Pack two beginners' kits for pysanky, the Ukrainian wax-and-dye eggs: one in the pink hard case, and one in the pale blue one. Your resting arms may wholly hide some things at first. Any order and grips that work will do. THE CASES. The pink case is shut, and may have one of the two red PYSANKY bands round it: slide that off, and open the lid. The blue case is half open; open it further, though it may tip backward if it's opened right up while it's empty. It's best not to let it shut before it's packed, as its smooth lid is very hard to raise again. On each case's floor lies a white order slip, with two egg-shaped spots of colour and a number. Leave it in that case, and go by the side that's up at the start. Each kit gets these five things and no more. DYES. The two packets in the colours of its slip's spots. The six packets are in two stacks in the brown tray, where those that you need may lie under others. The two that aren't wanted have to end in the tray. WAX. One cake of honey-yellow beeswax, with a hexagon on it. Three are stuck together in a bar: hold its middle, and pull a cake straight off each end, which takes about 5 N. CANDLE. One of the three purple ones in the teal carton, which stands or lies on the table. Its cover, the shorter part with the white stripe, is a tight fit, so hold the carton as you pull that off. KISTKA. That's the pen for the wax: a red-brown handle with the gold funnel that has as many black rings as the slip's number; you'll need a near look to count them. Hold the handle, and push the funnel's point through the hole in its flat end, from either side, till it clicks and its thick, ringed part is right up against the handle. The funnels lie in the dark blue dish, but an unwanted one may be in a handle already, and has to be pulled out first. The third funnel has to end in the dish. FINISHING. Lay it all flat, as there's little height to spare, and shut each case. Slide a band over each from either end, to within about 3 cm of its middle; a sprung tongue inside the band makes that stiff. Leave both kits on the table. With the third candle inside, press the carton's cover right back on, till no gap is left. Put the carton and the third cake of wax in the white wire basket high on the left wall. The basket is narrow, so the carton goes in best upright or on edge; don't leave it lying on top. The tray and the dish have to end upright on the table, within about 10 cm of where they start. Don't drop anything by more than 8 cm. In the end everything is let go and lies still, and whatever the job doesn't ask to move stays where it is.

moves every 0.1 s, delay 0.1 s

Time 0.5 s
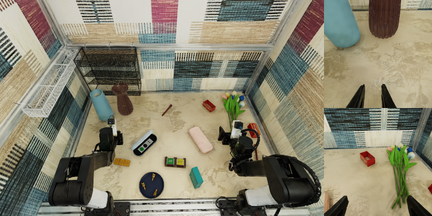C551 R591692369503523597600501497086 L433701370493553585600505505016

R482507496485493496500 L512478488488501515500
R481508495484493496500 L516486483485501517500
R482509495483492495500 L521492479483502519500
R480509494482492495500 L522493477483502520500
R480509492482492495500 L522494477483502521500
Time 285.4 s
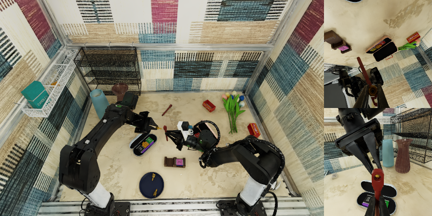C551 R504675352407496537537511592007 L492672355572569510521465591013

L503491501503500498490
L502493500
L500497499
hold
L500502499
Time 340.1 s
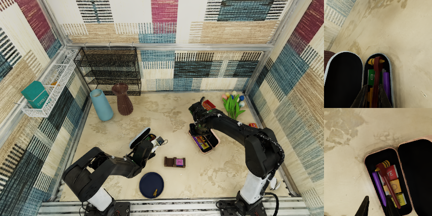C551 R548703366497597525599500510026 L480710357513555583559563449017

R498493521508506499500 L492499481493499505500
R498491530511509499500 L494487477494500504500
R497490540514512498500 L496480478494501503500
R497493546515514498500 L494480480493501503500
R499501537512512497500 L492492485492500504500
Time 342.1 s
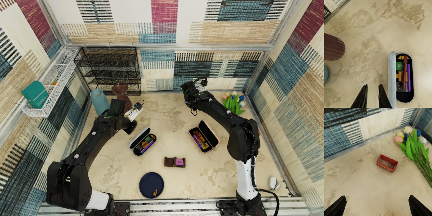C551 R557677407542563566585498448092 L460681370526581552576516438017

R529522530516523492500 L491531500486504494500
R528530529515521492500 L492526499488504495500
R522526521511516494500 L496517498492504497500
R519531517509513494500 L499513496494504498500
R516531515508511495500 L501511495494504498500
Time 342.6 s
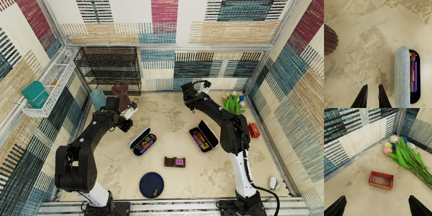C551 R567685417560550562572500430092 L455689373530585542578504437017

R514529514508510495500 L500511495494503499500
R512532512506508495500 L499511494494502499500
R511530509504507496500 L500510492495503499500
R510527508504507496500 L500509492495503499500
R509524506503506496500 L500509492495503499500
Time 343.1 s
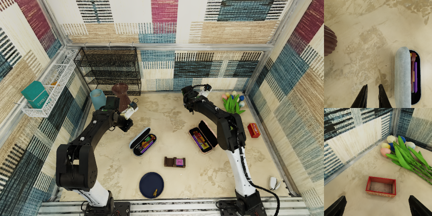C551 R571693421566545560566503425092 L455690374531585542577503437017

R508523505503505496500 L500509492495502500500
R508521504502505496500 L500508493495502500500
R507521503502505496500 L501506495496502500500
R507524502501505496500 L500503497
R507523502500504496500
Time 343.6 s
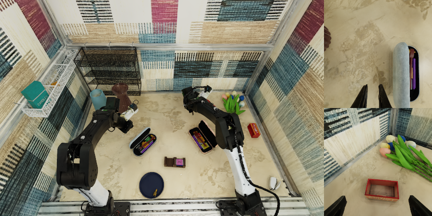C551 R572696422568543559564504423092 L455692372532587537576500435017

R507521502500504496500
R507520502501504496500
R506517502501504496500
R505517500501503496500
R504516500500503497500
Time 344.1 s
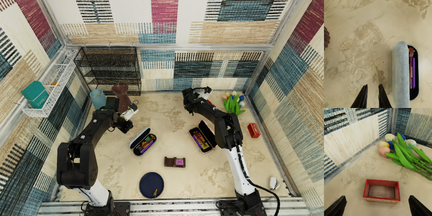C551 R573698423569542558563504422092 L455692372532587536576499435017

R504516499500503497500
R504516498499503496500
R504516498499503496500
R504515499499502497500
R502509499
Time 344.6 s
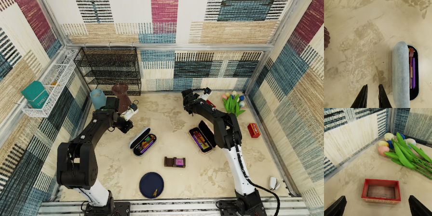C551 R574701423571541557562503421092 L455692372532587536576499435017

hold
R501498500
hold
hold
hold
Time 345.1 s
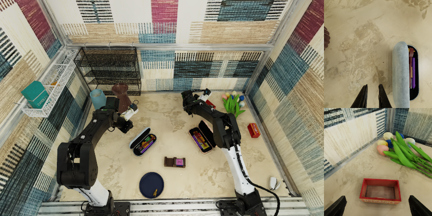C551 R574702423572540557561502421092 L455692372532587537576499435017

L501502504503499500500
L501505507505499500500
L501517506504499500500
L502530500501499500500
L505536493498498500500
L508536490497498500500
L513524487
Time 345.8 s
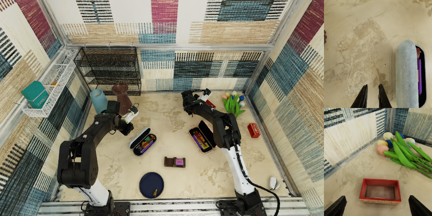C551 R575702423572540557561502421092 L455699372532587538576500435017

L518513487
L520505486
L519499486502497501500
L518496485503497501500
L518496485503497500500
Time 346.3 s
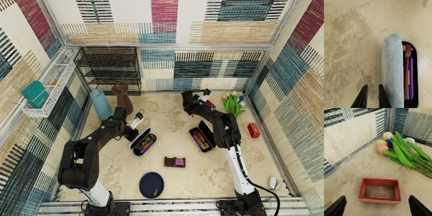C551 R575703423572540557561502421092 L463704366533588535575498434017

L518501485502497500500
L517505484502497500500
L517507485502497500500
L517508485503497500500
L519505489505498499540
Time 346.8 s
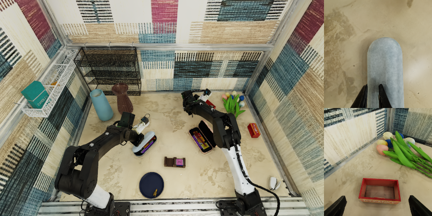C551 R575703423572540557561502421092 L471705360534587536575498434017

L521502491508500497540
L510497489513500493540
L497494486517500489532
L486492481519500486523
L482489484520500485507
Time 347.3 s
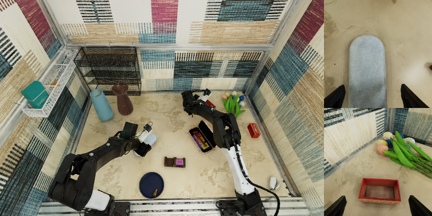C551 R575703423572540557561502421092 L474709351539582542574499433084

L489488492517501488500
L494489494516502490500
L496491494514503492500
L493494491513502493500
L495494493510502495500
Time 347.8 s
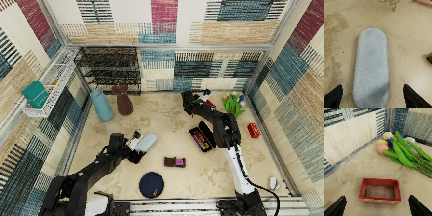C551 R575703423572540557561502421092 L467708346548569554576498435087

L497495495509502496500
L497496496508502497500
L496499494507501497500
L496499493507501497500
L498498495506501498500
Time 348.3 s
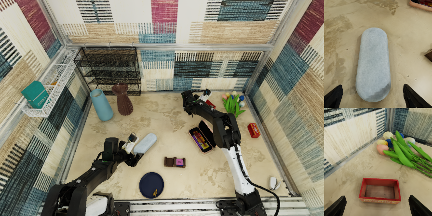C551 R574703423572540557561502421092 L464708344551563558576498436087

L497498495506501498500
L497499495506501498500
L497500495505501499500
L500499497504501500500
L502497499504502500500
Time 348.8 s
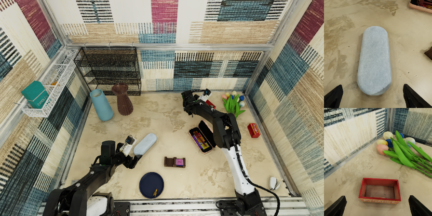C551 R575703423572540557561502421092 L462708342552560561577497436087

L502498499504501500500
L501498499503501500500
L501498499503501500500
L501499498
L501500498
hold
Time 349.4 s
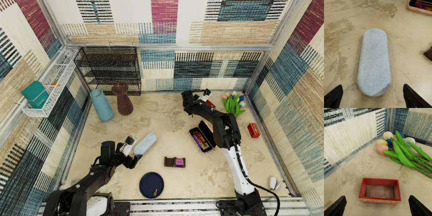C551 R575703423572540557561502421092 L463707342553558562576499435087

hold
hold
hold
hold
R501502500 L501501503502500500500
R503505501500501500500 L502501507504499500500
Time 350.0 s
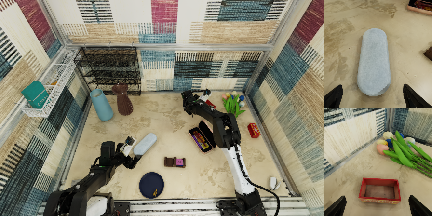C551 R575703423572540557561502421092 L463707342553558562576500435087

R506511503 L503506509503499500500
R509516506500503500500 L504511509
R510522508499503500500 L503512509
R510527509499503499500 L501510509501497500500
R507532508498502499500 L500507510502497500500
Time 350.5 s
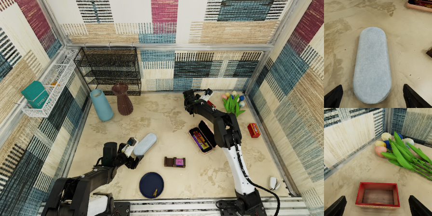C551 R577703424573540555559503420092 L465711344554557562575501434087

R505533506497502499500 L500507509501497500500
R504529506 L500508507500497500500
R503524506 L500509505499497500500
R503522505 L500509504498497500500
R502523506499501499500 L500510503498497500500
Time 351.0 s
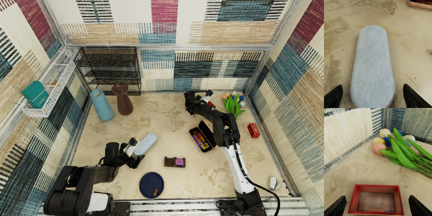C551 R580708425574541553558501418092 L466714345555556562575501433087

R502524506 L500511502497497500500
R501524505 L499510501497497500500
R501521503 L498507502498497500500
R500519503 L498505502498497500500
R500518503 L498504502498497500500
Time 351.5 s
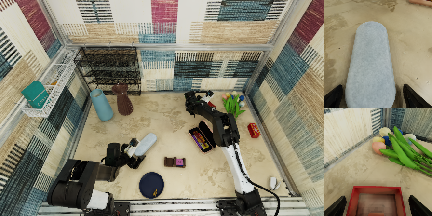C551 R581709426575540553557501418092 L466716345555557562574501433087

R500518503 L498504501498497500500
R500519503 L498505501498497500500
R500517502 L498505501497497500500
R500510501 L498505500497497501500
L498503500
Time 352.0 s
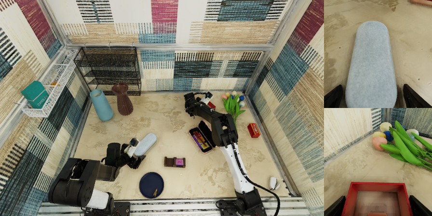C551 R581714426575541552557499418092 L466716346554557562575500434087

R500495502 L499502500
R500495502
R501497500
R501498499
hold
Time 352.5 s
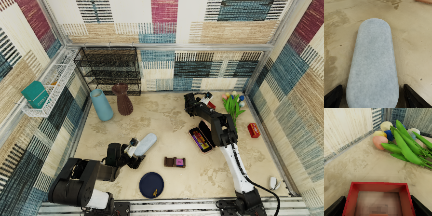C551 R580714427575541552557500418092 L466717346552558562577500436087

hold
L500498501
L500498502
L500497502
L500497502
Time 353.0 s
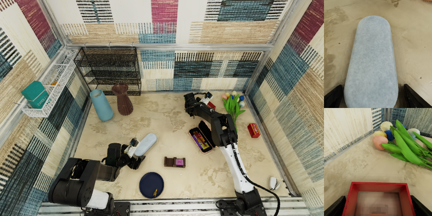C551 R581714427575541552557500418092 L466718345552559562577499436087

L500497502
L500497502
L500498501
hold
R500497500
R500497500
R500497501
R499497501500500501493 L501499500501500499493
R500497501500500501493 L501499500501501499493
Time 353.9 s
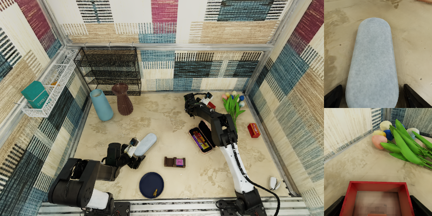C551 R581715426575541552557499418090 L466717346552559562577500436086

R500497501500500501486 L501499500501501499486
R499497501501500501486 L501500500501501500486
R499497501501500501486 L500500499500500500486
R499497501501500501486 L500501499500500500486
R499497501501500501493 L500502499500500500486
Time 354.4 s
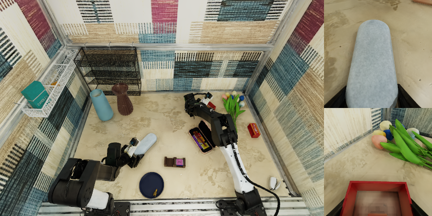C551 R581715426575541552557499418078 L466717346553558562576500435066

R499497501501500501493 L500502499500500500493
R499497501501500501493 L500501499500500500493
R500495499499500500490 L499503495496500500493
R500493497497500500490 L498504490492500501490
R500482494496501502490 L500491493495499501490
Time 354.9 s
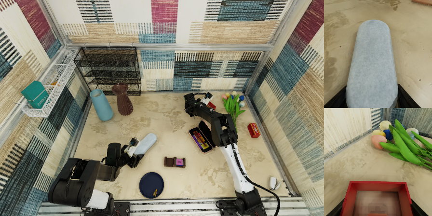C551 R581715426575541551557498418078 L466717346553558562576500435066

R500473492496501504490 L502478498497499500490
R500467491497502509490 L516474499500501500490
R499464489498502513490 L529474500501505500490
R500473490499502512490 L527482499500504500490
R502484484497502513490 L527486499499504500490
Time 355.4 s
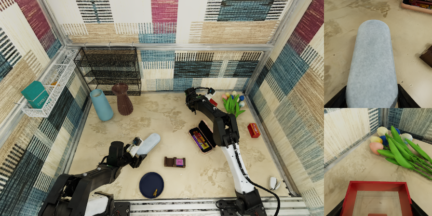C551 R581704424573548549555500417078 L472710342556559558572499431066

R503493479495502514490 L530485500501504500490
R503497475493503515490 L538480500503507499490
R502501479494502512490 L530480503504505498490
R503504476493502512490 L529482504503504498490
R503508472492502513490 L532485502502505499490
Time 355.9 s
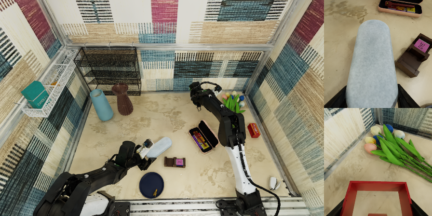C551 R582696419566560545551508415078 L485708338563559550563499422066

R504509468491502514490 L541484500502508499490
R503506475494502512490 L533484502503506498490
R503505474494502512490 L532485503503506498490
R502507472494502513490 L535487501503507498490
R503510467492502515490 L543486500503509498490
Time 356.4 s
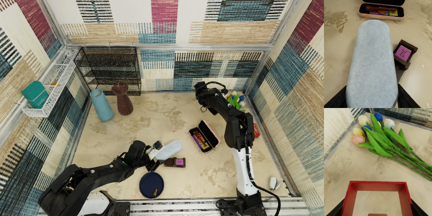C551 R584696409558571539547510412078 L498707334568561541552499415066

R502509474493502512490 L535484502504507497490
R502508474494502513490 L535483503504506497490
R502509471493502514490 L539484502504507497490
R503511464491502515490 L547485500504510497490
R501508474493502512490 L536486502504507496490
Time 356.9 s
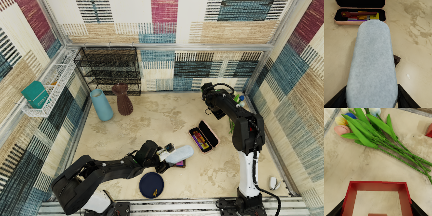C551 R587696399548582533542511410078 L512707330573562530539498408066

R501508473493502512490 L535487502504506496490
R501511470492501513490 L539487500503507496490
R503513462491502515490 L550487498504510496490
R501509472493501512490 L540485501504507495490
R501507472493501513490 L538487500504506496490
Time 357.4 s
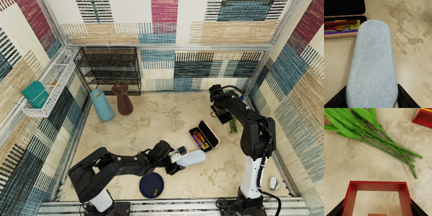C551 R589696389536590526536512408078 L526708327576562520528498404066

R500509470493501515490 L540489498503507496490
R501512463491501516490 L547491497503508496490
R502510458490501518490 L550493495503508496490
R503509456490502520490 L549495494503508496490
R500509461491500517490 L541493496503506496490
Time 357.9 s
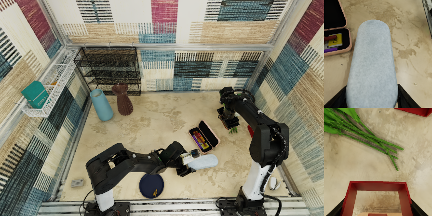C551 R593695378521596520529513405078 L540709324578562513518498402066

R499511459490499518490 L538492498503505495490
R499512456490499519490 L538491499503504495490
R497513460490498517490 L534490500503504495490
R499512458491498518490 L530493501503503495490
R499513457491498519490 L526497502503502495490
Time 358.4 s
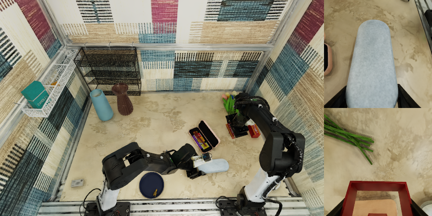C551 R597696364503599512520512403078 L552712321579561507511498401066

R498513458492497518490 L524498503503501496490
R500514457492498517490 L522499503503501496490
R500516456493498517490 L519497504503500495490
R501517453492498517490 L517499505502500496490
R501519452492498517490 L514500505502499496490
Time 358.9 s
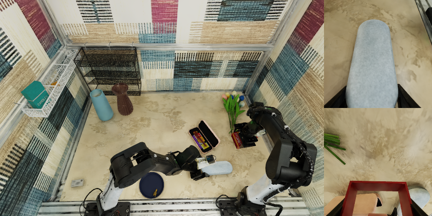C551 R601699349486599507515509401078 L557716320579561506508498400066

R500519453493498516490 L512501504
R497518457493497515490 L510501503
R498518459494498515490 L508500502
R498518463495498514490 L507499502
R496516469496498512490 L506499502
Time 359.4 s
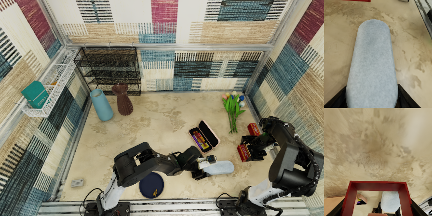C551 R606704334473596502509504401078 L559716321581559506508499400066

R493516475497498511490 L506499502
R492516481498498509490 L506499502
R492517483498499509490 L505499502
R492514487498499508490 L502499502
R491514491498498507490 L501499502
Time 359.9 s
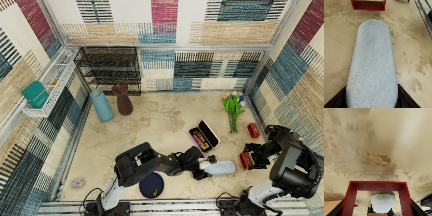C551 R608709327467594500507502400078 L561716321581558506508500400066

R489515492498498507490 L500499502
R488518491497498507490 L500499502
R487518490496499508490
R488517491496499508490
R488517491496499508490
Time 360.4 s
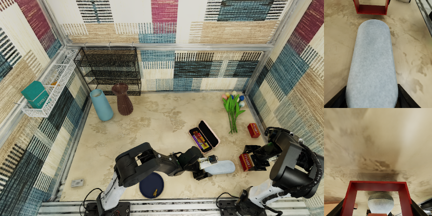C551 R609711326467594501507503400078 L561716321581558507509500400066

R487517490496499508490
R487514490496499508490
R487512491496499508490
R488510492496499507490
R488510491496498507490
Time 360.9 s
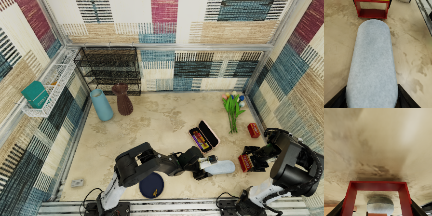C551 R608714326467594500507503400078 L561716321581558507509500400066

R488509491496499507490
R487509490496499508490
R489507492496499507490
R500500500500500500490
hold
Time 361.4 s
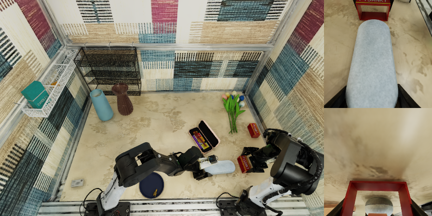C551 R607715325464593499507502400078 L561716321581558507509500400066

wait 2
R499501499499499502490
R497501498499499504490
R498501497499499505490
R498502497498499505490
R497502497498498504490
R497502497498498503490
R497502497498498502490
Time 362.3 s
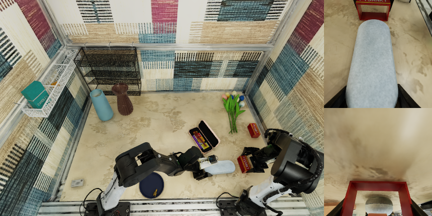C551 R607715325461592499507502400078 L561716321581558507509500400066

R497502497498499502490
R497502497498499502490
R498501497
R498501497
R498501498
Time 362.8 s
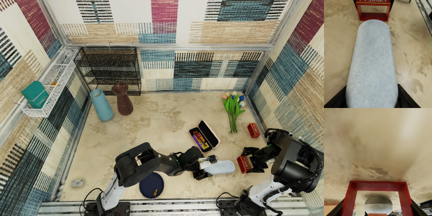C551 R607715325460592498508502400078 L561716321581558507509500400066

R499501498
R499501498
R500501498
R499501498
R501503499499500499490 L504500501
R504505500499499498490 L508500502500500498490
R504506499 L513501503
R504507499499500497490 L515503504500501497490
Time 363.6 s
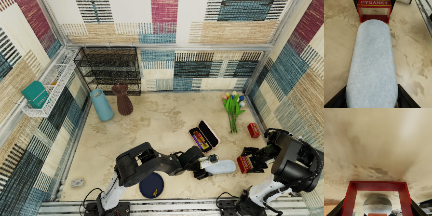C551 R607715325460591498508501400078 L562716322581558507509500400066

R504507500 L516503503
R504507500 L517503502
R505507500 L517502501
R505507500 L519501499500501498490
R505507500 L518498497500501497490
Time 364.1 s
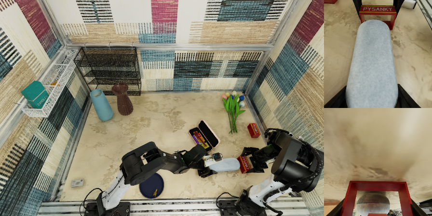C551 R607715325459591498508501400078 L568716325583555507509501400066

R505507500 L517495496500501497490
R501505498499500499490 L516491497501501496490
R498504496499500501490 L518485498502501494490
R493502495498500503490 L519481498503501492490
R489501493497500505490 L521478499503501491490
